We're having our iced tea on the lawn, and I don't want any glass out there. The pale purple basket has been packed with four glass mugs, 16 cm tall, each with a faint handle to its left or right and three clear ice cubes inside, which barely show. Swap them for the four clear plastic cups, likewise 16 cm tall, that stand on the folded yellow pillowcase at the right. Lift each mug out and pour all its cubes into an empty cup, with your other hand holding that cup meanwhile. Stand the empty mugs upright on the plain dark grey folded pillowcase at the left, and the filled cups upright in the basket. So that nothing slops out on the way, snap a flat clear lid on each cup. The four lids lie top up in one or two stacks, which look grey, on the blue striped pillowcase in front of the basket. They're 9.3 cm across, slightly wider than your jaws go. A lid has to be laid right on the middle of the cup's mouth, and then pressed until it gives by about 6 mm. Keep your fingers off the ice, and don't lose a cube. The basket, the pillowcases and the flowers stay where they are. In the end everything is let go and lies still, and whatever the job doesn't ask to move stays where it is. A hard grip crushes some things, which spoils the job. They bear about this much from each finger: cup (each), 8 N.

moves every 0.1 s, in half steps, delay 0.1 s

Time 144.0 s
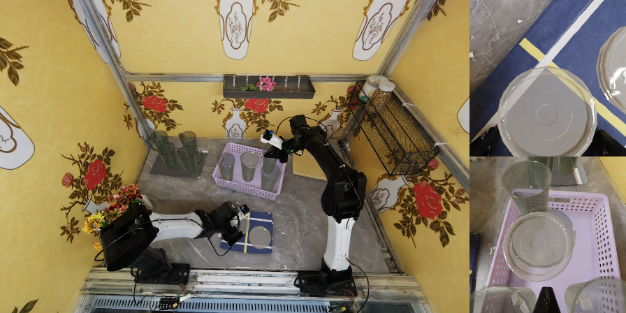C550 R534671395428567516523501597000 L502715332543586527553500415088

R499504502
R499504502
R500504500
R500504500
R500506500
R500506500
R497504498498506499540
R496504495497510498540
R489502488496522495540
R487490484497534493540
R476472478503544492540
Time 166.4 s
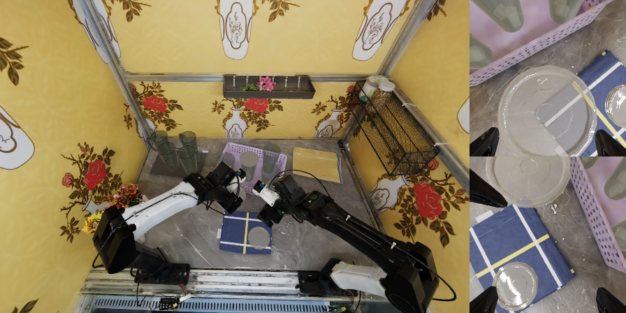C550 R529686333456584532561502579090 L497678355532589533571501429087

R505578423510504507500 L477400623503472495490
R508570432508504506500 L477404630506472495490
R507548459507504507500 L478424633507474493490
R506532475507504505500 L477438630509476494490
R499512494507506505500 L482464607510480492490
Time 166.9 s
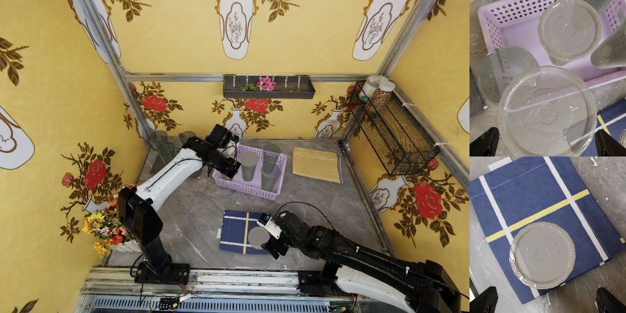C550 R533702315454583531557501582090 L492664385525588540584501446087

R494502505505506503500 L487478586513484492490
R494498513505508503500 L492494550512490494490
R494498513503506502500 L500498534513494492490
R495500511504506501500 L504494525514496490490
R496500512504506501500 L502498518513496492490
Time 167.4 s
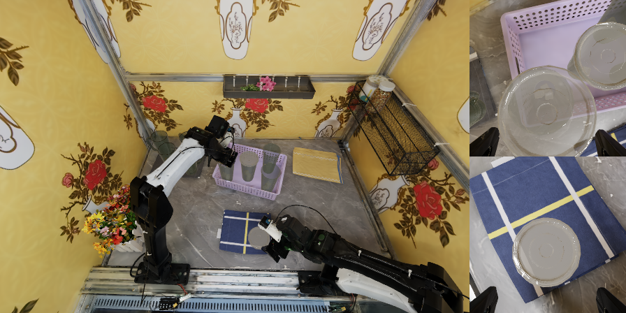C550 R533702316453582532558501582090 L490670389522590538586501449087

R498500510503506500500 L503482519514496490490
R498502506 L506466523518496488490
L506456526519496487490
L504456525518496488490
L504458522518496488490
